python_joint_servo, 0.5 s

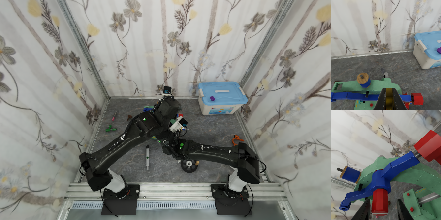R joints 69 99 73 5 63 73, 303 53 276, 99 6 -16, -10 -59 -80, 36. L joints -53 87 100 -45 -40 -22, 323 47 390, 91 -14 -40, -16 -99 0, 10. Camera -126 60 897, 63 0 -78, 0 -100 0
right.servo_j([1.199, 1.722, 1.277, 0.086, 1.104, 1.269])
right.gripper.move(0.036)
left.servo_j([-0.933, 1.513, 1.741, -0.782, -0.694, -0.387])
left.gripper.move(0.010)

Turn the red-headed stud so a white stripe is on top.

right.servo_j([1.190, 1.727, 1.277, 0.128, 1.092, 1.235])
right.gripper.move(0.037)
left.gripper.move(0.000)
